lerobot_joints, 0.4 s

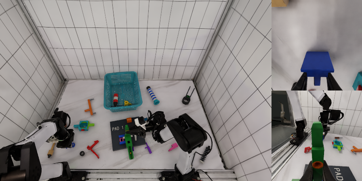R joints 26 104 27 77 -76 -5, 208 -19 153, -21 98 -1, 98 21 7, 14. L joints 9 75 37 -52 0 -82, 180 331 34, -1 -2 -100, 100 1 -1, 31. Camera -123 -60 886, 65 0 -76, 0 -100 0
{"right_j1.pos": 26.4, "right_j2.pos": 104.1, "right_j3.pos": 26.8, "right_j4.pos": 77.2, "right_j5.pos": -75.6, "right_j6.pos": -4.6, "right_grip.pos": 15, "left_j1.pos": 9.2, "left_j2.pos": 75.3, "left_j3.pos": 37.3, "left_j4.pos": -51.7, "left_j5.pos": 0.4, "left_j6.pos": -81.8, "left_grip.pos": 33}

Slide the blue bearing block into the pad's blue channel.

{"right_j1.pos": 26.4, "right_j2.pos": 104.1, "right_j3.pos": 26.8, "right_j4.pos": 77.2, "right_j5.pos": -75.6, "right_j6.pos": -4.6, "right_grip.pos": 0, "left_j1.pos": 8.3, "left_j2.pos": 71.9, "left_j3.pos": 44.1, "left_j4.pos": -61.8, "left_j5.pos": -0.5, "left_j6.pos": -77.4, "left_grip.pos": 34}
